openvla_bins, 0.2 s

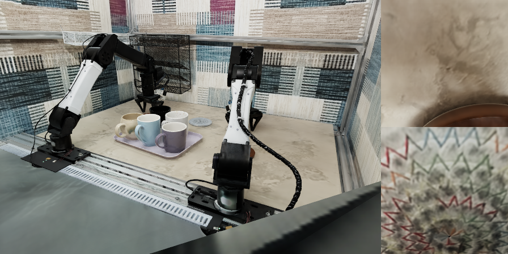R 221 11 979, 2 95 33, 90 -16 40, 93. L -203 -77 1172, 2 91 43, 80 24 -55, 93. Camera 395, 0 -93 -38

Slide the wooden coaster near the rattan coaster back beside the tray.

110 125 136 135 128 130 255 128 128 128 128 128 128 255
